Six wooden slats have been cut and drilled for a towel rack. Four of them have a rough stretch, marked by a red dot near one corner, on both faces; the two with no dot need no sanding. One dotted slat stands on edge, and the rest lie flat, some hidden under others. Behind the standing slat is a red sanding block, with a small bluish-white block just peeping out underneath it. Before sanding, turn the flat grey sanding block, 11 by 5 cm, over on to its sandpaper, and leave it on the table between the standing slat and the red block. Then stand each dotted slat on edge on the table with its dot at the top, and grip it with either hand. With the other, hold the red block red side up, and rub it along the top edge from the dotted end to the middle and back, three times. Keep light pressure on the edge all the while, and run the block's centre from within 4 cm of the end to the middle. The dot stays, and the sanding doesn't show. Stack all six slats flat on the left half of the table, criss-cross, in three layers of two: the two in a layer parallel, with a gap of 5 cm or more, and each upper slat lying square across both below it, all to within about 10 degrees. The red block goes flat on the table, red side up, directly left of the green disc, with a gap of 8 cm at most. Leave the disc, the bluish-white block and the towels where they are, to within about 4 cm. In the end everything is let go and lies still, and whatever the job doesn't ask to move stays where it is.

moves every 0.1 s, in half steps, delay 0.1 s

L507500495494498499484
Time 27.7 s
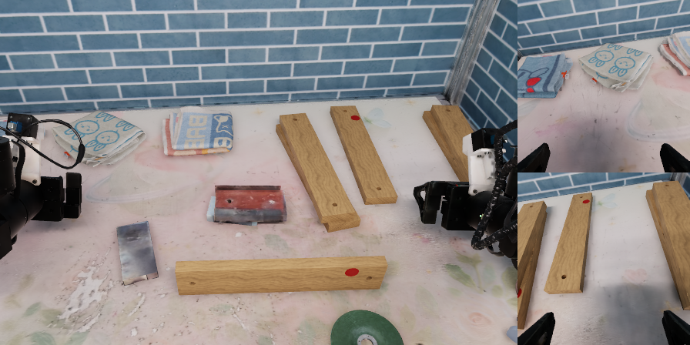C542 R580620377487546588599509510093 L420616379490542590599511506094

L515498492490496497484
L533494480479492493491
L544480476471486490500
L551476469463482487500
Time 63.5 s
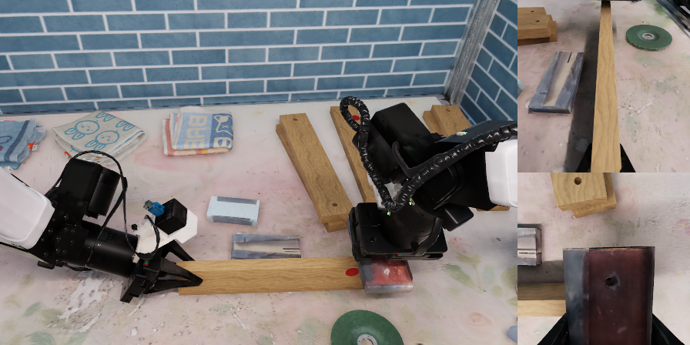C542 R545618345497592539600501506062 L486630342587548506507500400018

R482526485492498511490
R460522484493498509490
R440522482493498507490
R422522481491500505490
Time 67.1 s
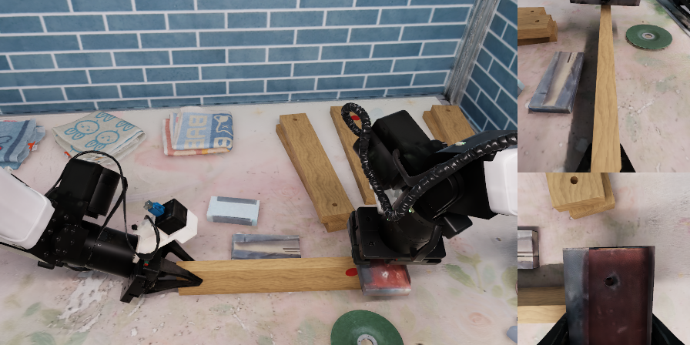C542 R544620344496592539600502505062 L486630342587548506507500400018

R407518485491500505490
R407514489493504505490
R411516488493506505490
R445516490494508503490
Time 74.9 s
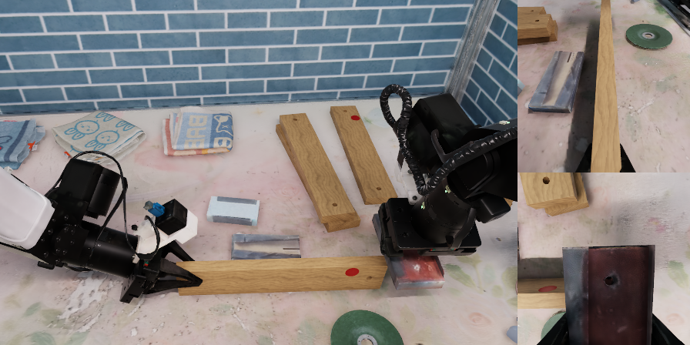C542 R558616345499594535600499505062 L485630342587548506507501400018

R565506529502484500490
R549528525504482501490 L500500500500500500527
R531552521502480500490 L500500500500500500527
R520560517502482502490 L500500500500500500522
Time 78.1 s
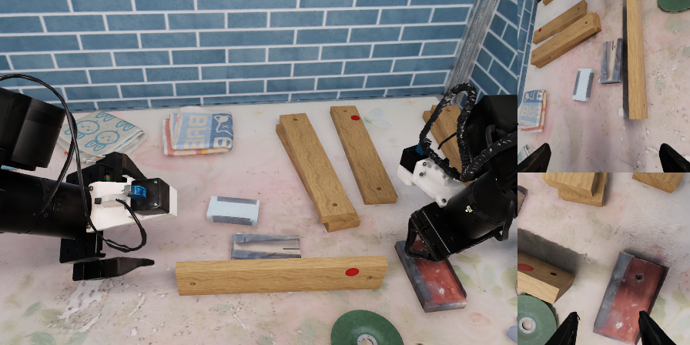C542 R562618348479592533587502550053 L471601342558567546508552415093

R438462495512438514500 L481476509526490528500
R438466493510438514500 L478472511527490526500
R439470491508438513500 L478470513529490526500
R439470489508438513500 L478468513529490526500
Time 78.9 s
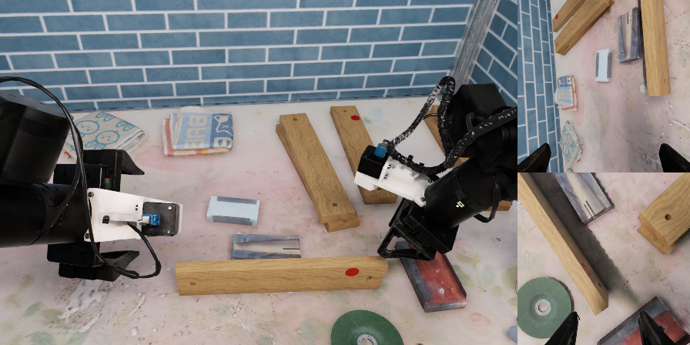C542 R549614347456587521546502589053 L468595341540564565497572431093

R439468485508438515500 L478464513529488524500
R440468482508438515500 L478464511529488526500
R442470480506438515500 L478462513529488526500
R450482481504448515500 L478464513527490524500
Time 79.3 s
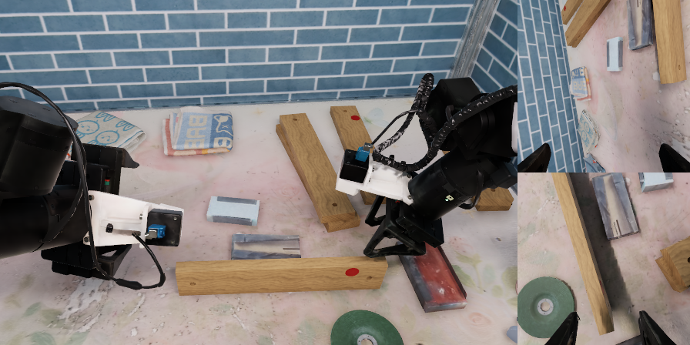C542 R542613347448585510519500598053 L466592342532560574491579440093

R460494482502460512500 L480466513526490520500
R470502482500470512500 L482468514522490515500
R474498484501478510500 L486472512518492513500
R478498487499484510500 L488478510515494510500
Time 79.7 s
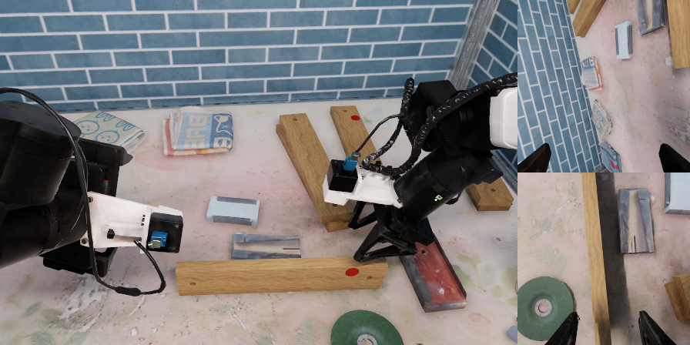C542 R538615346445584502501498600053 L464589342525555580485583447093

R481500489499490510500 L493480509511496506500
R483504490497492510500 L495480509511496506500
R486508488497494510500 L497482508510496503500
R486506488497494508500 L499482508510496503500
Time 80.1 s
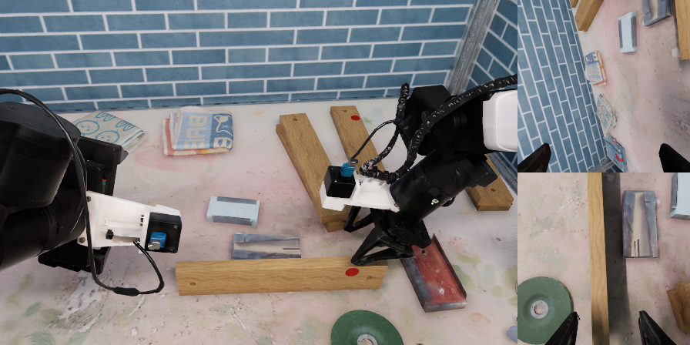C542 R537617346444583500496497600053 L463588342521553582483585450093

R486500488497496508500 L499484508508498503500
R485494490497496508500 L499484508508498501500
R485490490495496507500 L501486508506498501500
R486490488495496507500 L501486508506498501500
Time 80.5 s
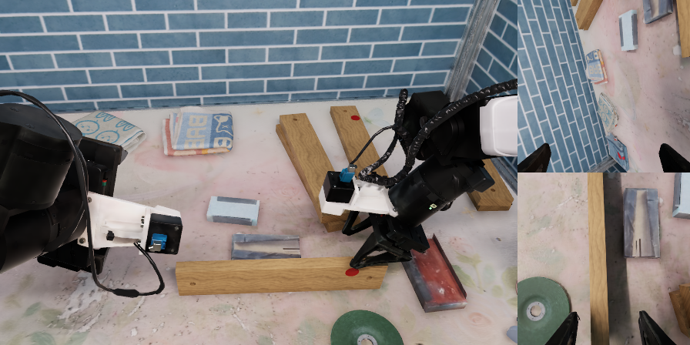C542 R537618346444583501496496600053 L463588342520553583482585450093

R488490488495496507500 L501486508506498499500
R488490488495496507500 L503488506
R490490488495498505500 L503490505
R491492491495498503500 L504494503
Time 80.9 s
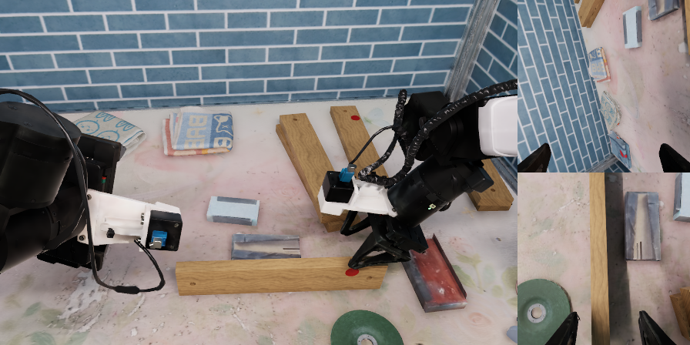C542 R536618346443582500495497600053 L462586343520551584482586452093

R495494495 L502496502
R498494498
R500494502
R499494504
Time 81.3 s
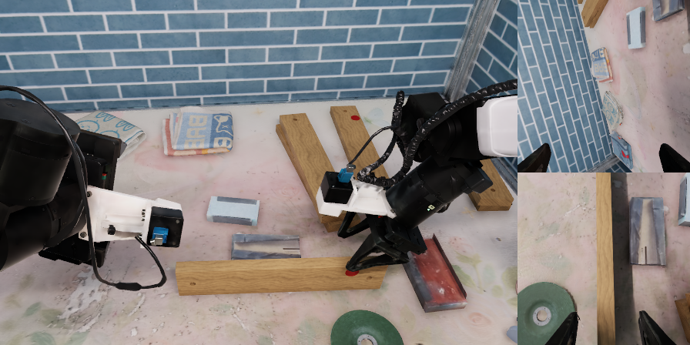C542 R535618345442581498494499600053 L463585344520550584483587453093

R501496504
hold
hold
hold
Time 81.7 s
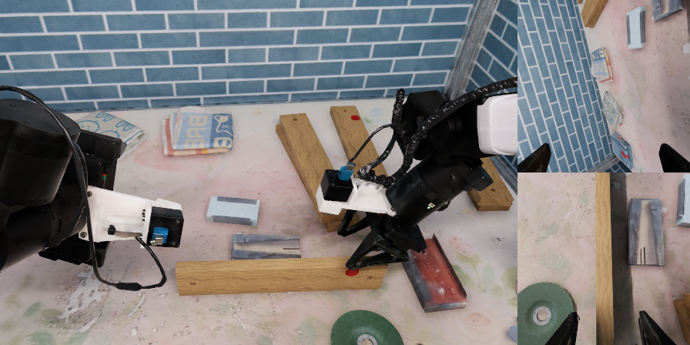C542 R535617345442581498494498600053 L463585344520550584482587453093

R502514502
R502530502
R502558500
R504584499
R504582499
R501566506
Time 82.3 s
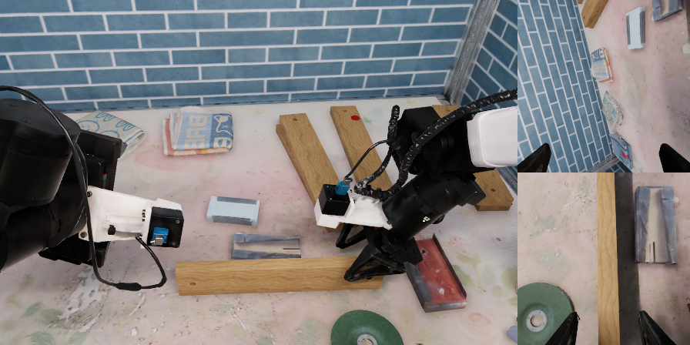C542 R536627343442582495494502600053 L463586343520550584482586453093

R500542512508502501500
R501530510508502501500
R501522504
R504516503
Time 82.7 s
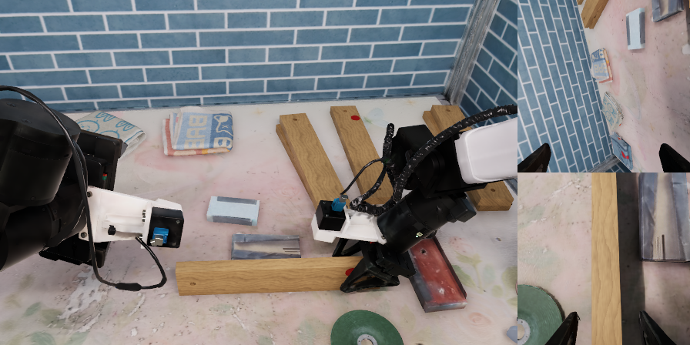C542 R535630345442581497494499600053 L463586343520550584482586453093

R504516499
R505516497
R505516495498502500460
R505512495498502500460
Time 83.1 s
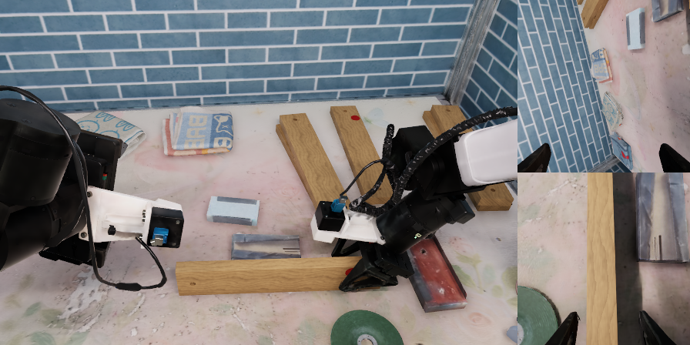C542 R535631345442581498494498600044 L463586343520550584482586453093

R504506499498502500465
R502504500500502498482
R502504500500500498482
R502504500500500498482
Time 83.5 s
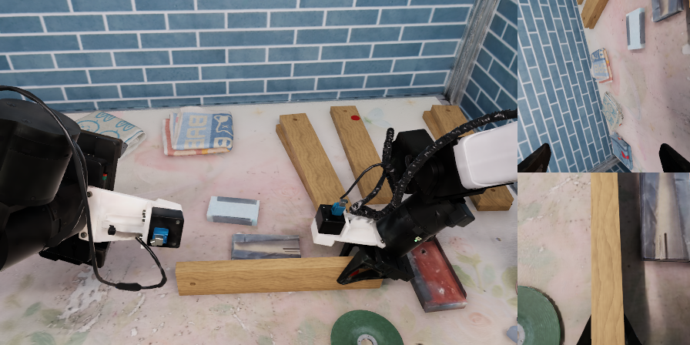C542 R535632345441581498494498600018 L463586343520550584482586453093

R504504501
R502504500
R499478504502502500490 L510504499
R497454510 L522510499
R488436510494504503490 L546518502
R480418513485506506490 L566522507
R478422515487504508490 L551512509503494494500
R462426515480506515490 L555504512505490491500
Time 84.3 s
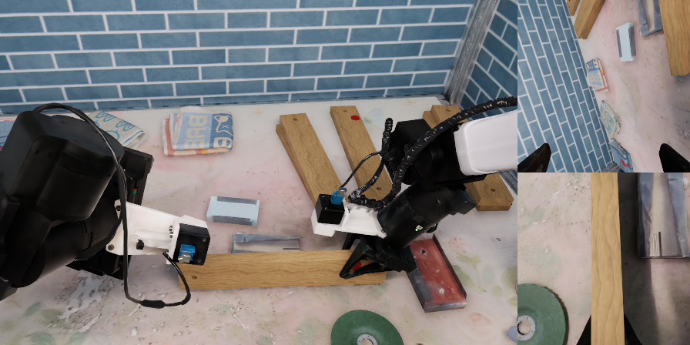C542 R535626347444582495497504600018 L473593342521555581475583450093

R449436507467506518490 L559498512508488487500
R447444503467504520490 L554498516510488489500
R435432503464506527490 L559510514507490491500
R433422505463508531490 L554508518507490491500
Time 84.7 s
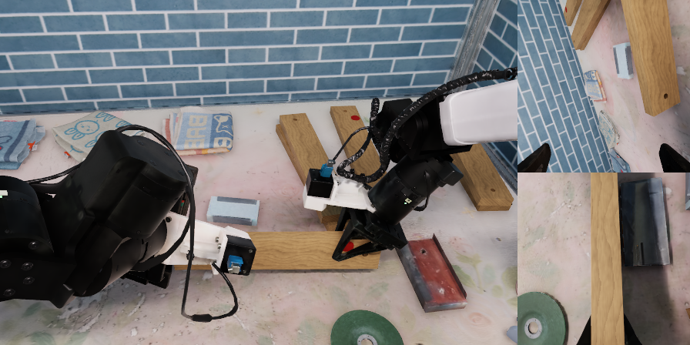C542 R532623349444582487502517599018 L482595343521554582476584451093

R433420505463508531490 L554504518508490489500
R433422503465506531490 L543504522508492489500
R440426498468506530490 L528504528506492489500
R444428494472504528490 L520504529505492491500
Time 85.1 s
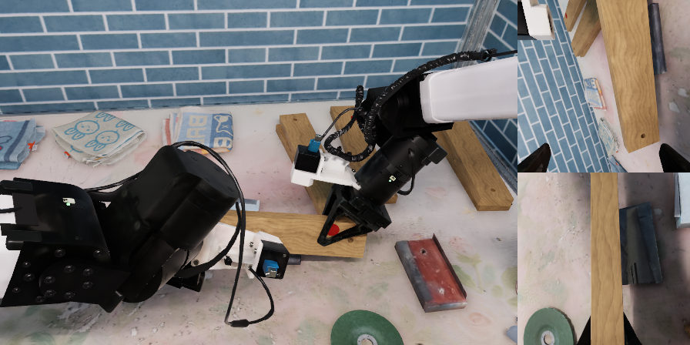C542 R527620352440577480505529595018 L489598345521553582477584451093

R448430495476504527490 L518504527505494493500
R452432495478504527490 L513502526505494493500
R456436494484502526490 L509500521505494493500
R458440494486502526490 L505498521505496495500
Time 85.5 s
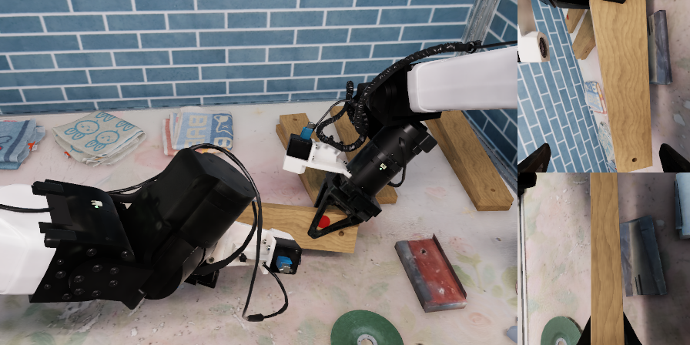C542 R524617353437573474508540591018 L492600348521552583480585452093

R460440494486502526490 L505500521503496494500
R458438498486500526490 L503502525
R458438500488500527490 L505506523
R462440497490500525490 L504504517
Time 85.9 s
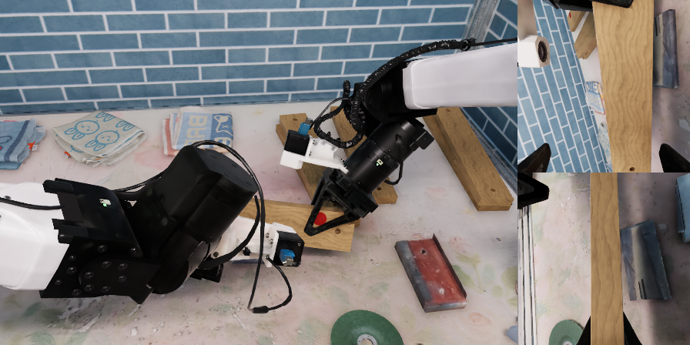C542 R522616354436571471508544589018 L493601350520551583481586452093

R465442493492500525490 L503500510
R467444491495500523490 L503498508
R468446496497500524490 L501498506
R468446496497498524490 L499498506
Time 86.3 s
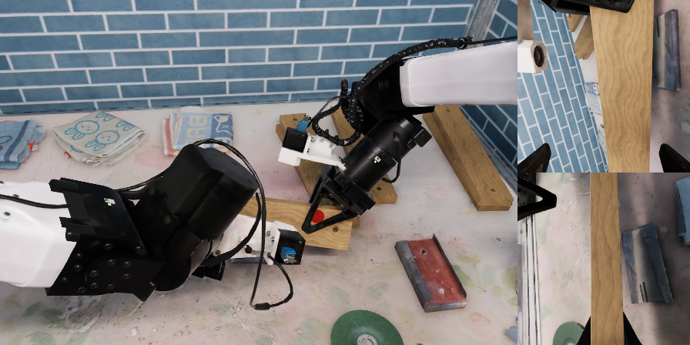C542 R522615353435570470509546588018 L493601351521551583482586452093

R468446496497498524490 L499500506
R470450496499498524490 L499500506
R477462495499498520490
R484472496500500516490
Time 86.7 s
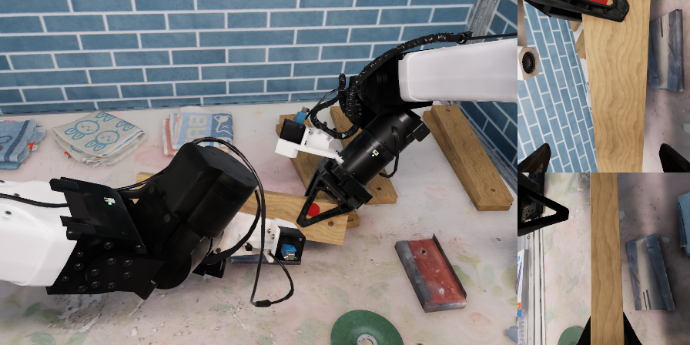C542 R519612353432567469507547588018 L493601351521550584482586452093

R490478497501500510490
R494484501503500508490
R498488502
R500490502
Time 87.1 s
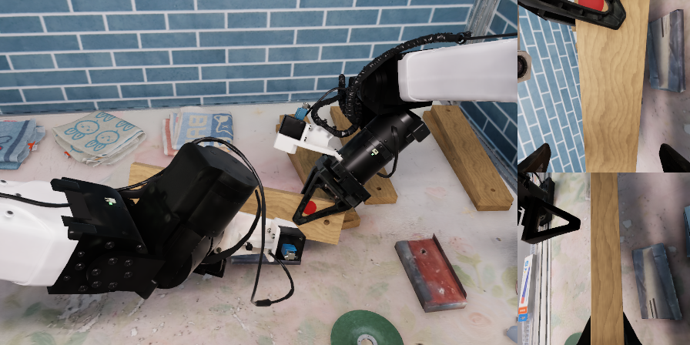C542 R518610352429562468504549587018 L493601352521550584483586453093

R502492502
R502494502
R502496502
hold
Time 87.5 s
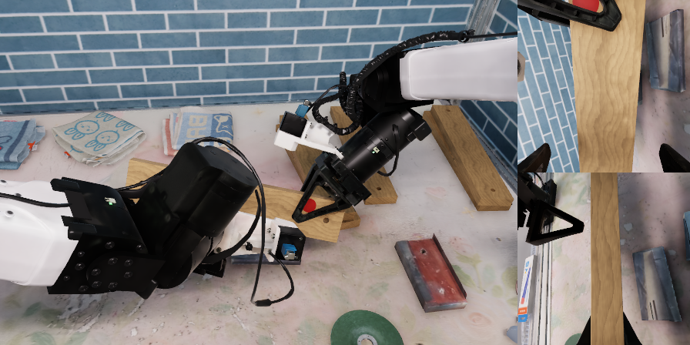C542 R517609352428562469503548588018 L493601352521550584483586453093

hold
R502504502
R502504502
R502504502
R502504502
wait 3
L501504506
L504508513
L507510521
L511508522
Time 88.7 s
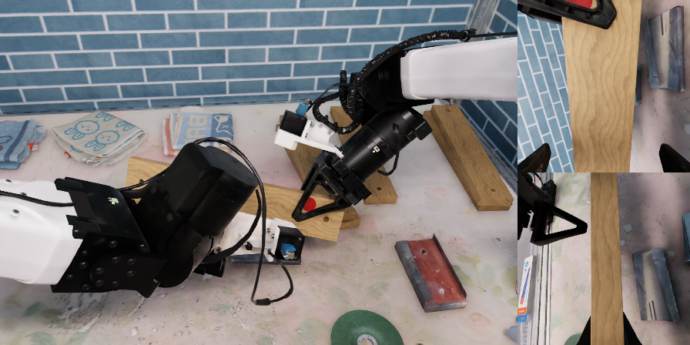C542 R517608353428562469503547588018 L493603353519551584482586452093

L513502522503500496500
L514498518505502495500
L512496516505502495500
L510498516
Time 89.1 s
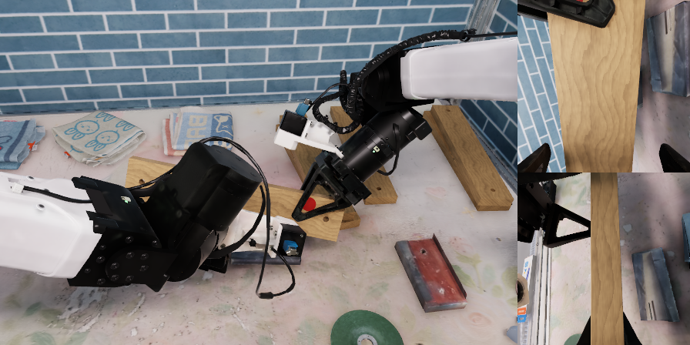C542 R517608353428562469503547588018 L494604356519551584482586452093

L510502516
L508504513
L509500509
L507494505
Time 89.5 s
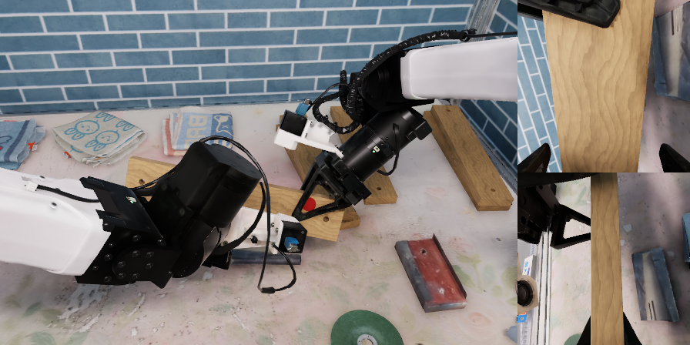C542 R517608353428562469503547588018 L494605358519550584482586452093

L508492503
L506494503
L506494503
L504496503
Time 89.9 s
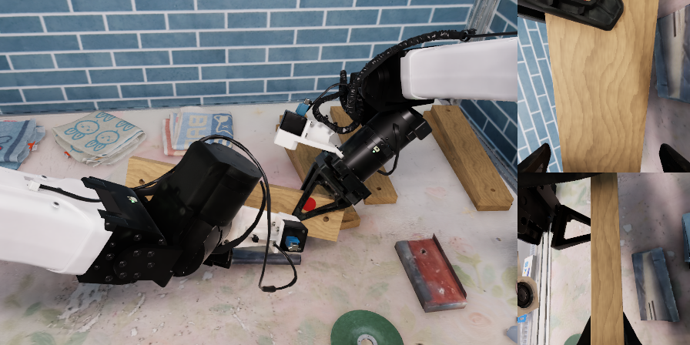C542 R517608353428562469503547588018 L495605358520550584483586453093

hold
hold
hold
hold
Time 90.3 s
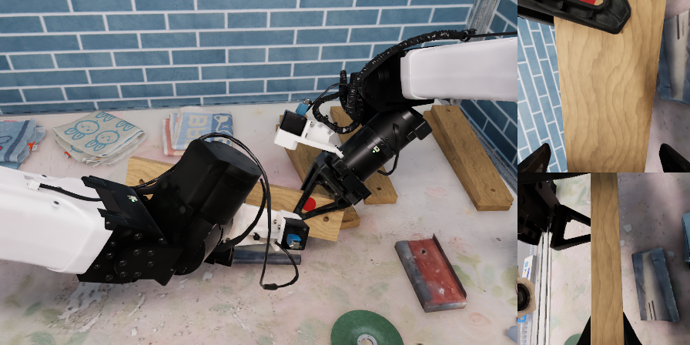C542 R517608353428562469503547588018 L495604358521549584483587453093

L500500500500500500460
L500500500500500500460
L500500500500500500460
L500500500500500500460
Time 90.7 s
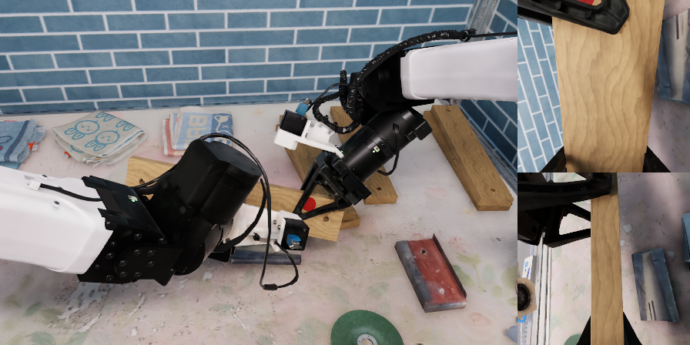C542 R517608353428562469503547588018 L495605358521550584483587453058

L500500500500500500460
L500500500500500500460
R500502498498500498530
R500502498498500498530
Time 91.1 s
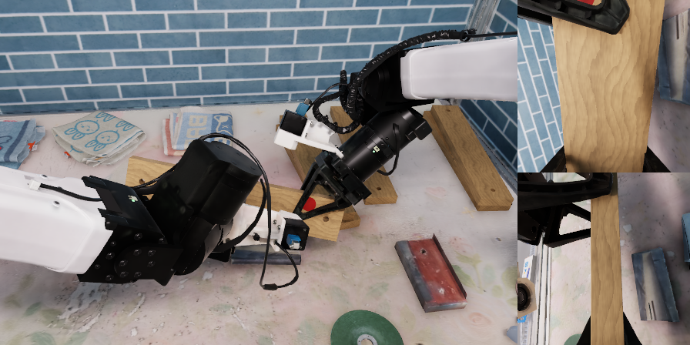C542 R517608353428562469503547588020 L495605358521550584483587453058

R502502500498500498525
R506506501 L500486502
R506508501501500494500 L501478504505496493490
R506508499501500494500 L501478504505496493490
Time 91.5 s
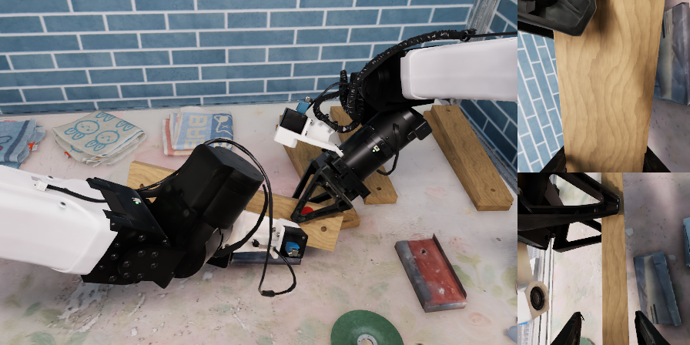C542 R517608353426560469502548588047 L495608358520553583480585451058

R506508501501500494500 L501478504505496495490
R506508501501500494500 L501478504505496495490
R516498504501500494500 L481478503505498495490
R527488510 L461476503505498495490
R538474519501502494540 L433480505503498494490
R549468525499504494540 L416492506
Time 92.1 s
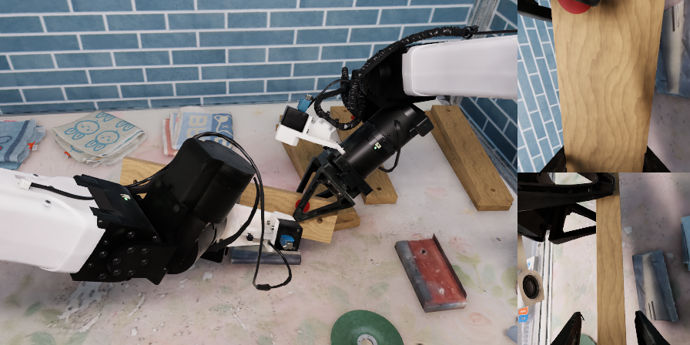C542 R518606354427562470503547588057 L492604358519551584483586452058

R551470523497506494521 L419502505496504501490
R539486522495512489500 L426510506488506502490
R527504522494518485500 L432514509480506499490
R519512525494522483500 L435524505474506500490
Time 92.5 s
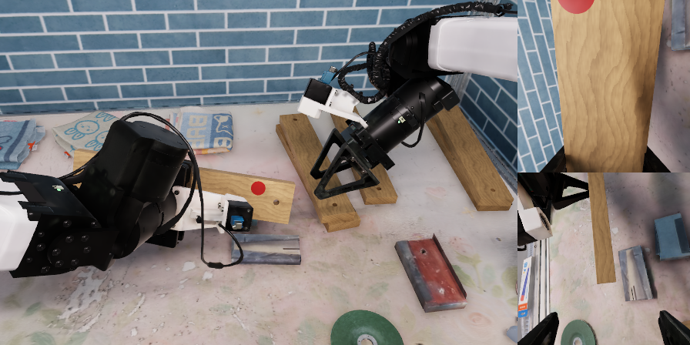C542 R525600360427564476508544590087 L476602362516550585488586451058

R513510536498528484500 L431538500465506501490
R512508546502532482500 L434544497460508500490
R511504550504534482500 L438542495458508496490
R511502552506536483500 L442532498458508494490
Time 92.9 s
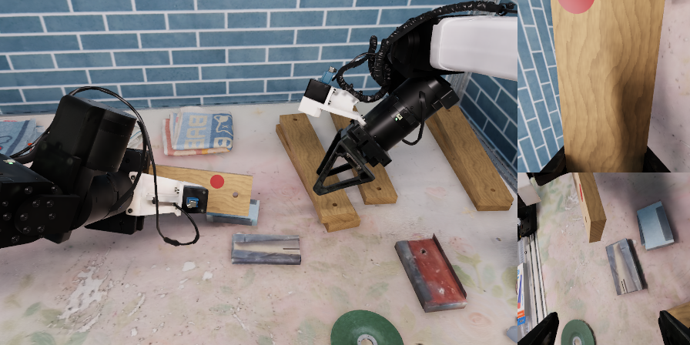C542 R526602364430570484524544587087 L459607365511564576492577436058

R511502554508538483500 L445526500461508492490
R509502552508538483500 L447526501461508490490
R509504552508538483500 L446536498457508492490
R509506554507538481500 L444548494451510491490
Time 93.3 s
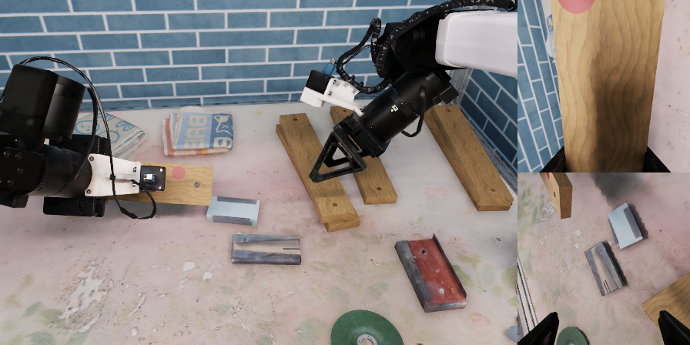C542 R527602370434575495539540583087 L447607368509572569498569428058

R509506552506538483500 L447548491451510491490
R507504551508538483500 L447546491451510489490
R502502555510538483500 L449544489451510487490
R502500555512536484500 L451544487452510485490
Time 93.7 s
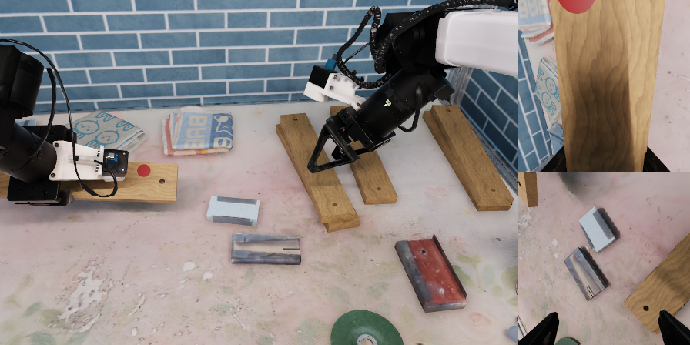C542 R529604376441581506557535574087 L433611372507583555503555416058

R502496557512536484500 L450544483450508483490
R504494559513538482500 L450546479448508483490
R503492563514538484500 L455546478448506481490
R503496565514538484500 L455546476448506481490
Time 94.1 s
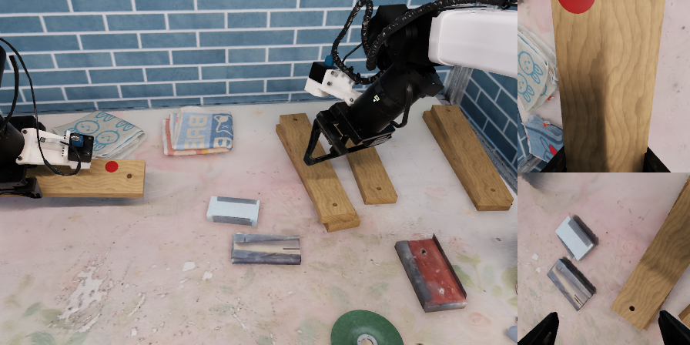C542 R530604382451585517571528565087 L419615376506591540508540409058

R503502567514538484500 L454546469446504478490
R503506567512538484500 L456544466447504476490
R504512571513540482500 L463558462447504476490
R506516574511544479500 L474568458447504474490
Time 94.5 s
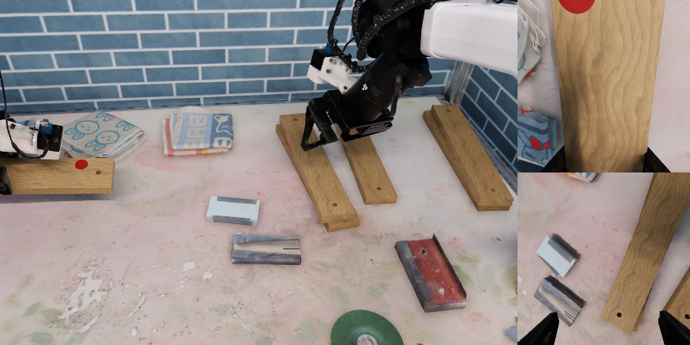C542 R530603389463588529583518552087 L403619380505597524513524404058

R505514563511538481500 L496564453453504475490
R507512568511540481500 L515564448461506476490
R508512570511544479500 L528556447469506477490
R506512559510536483500 L533542452474506480490
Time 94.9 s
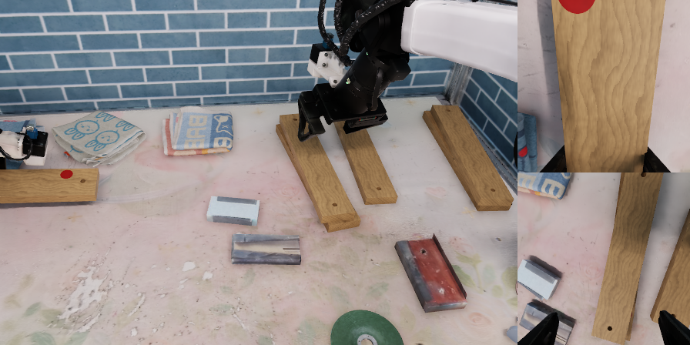C542 R531604396474590536591510540087 L397626380507599515515514402058

R506526543508530485500 L533536454476506481490
R508536529504526488500 L533532452476506481490
R506538531506522489500 L533532452476506481490
R503536533505520491500 L533532452476506481490
